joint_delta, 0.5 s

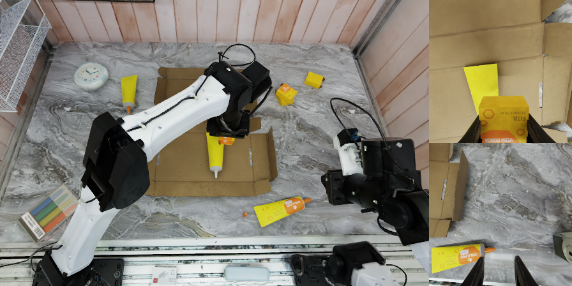R joints 7 41 40 -58 2 1, 189 -284 139, 50 4 -87, 9 -100 1, 34. L joints -48 135 126 -74 -4 -41, 339 -50 85, 14 -4 -99, -12 -99 3, 42. Camera -5 8 702, 45 -3 -89, -2 -100 3

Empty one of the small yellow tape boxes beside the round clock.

R500500500500500500501 L597472470462496372499
